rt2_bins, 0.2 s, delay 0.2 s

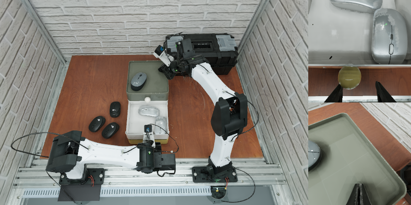R 455 -71 222, 43 62 -65, 84 -55 3, 0. L 115 -12 102, 64 -3 -76, 0 -100 3, 49. Camera -141 -39 908, 51 1 -86, -1 -100 -2

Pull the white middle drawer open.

0 128 128 128 128 128 127 255 128 129 153 133 129 111 83
